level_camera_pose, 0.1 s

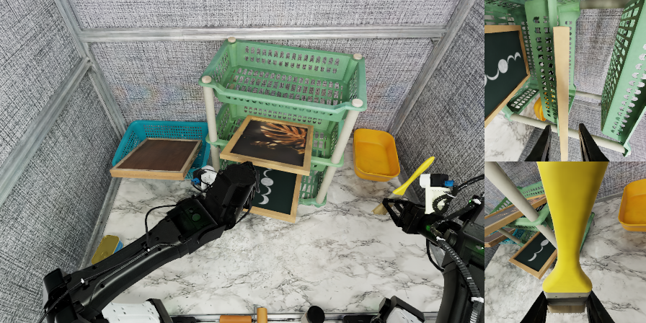R 380 615 370, -39 42 82, 87 45 18, 37. L 10 557 435, 28 35 90, 7 -94 34, 26. Camera 893, -1 77 64, 100 1 0
R595654342461542582587545518037 L502639359528535590507406534026

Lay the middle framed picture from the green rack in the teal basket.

R595654342461542582587545518000 L505641359524536590509407535026
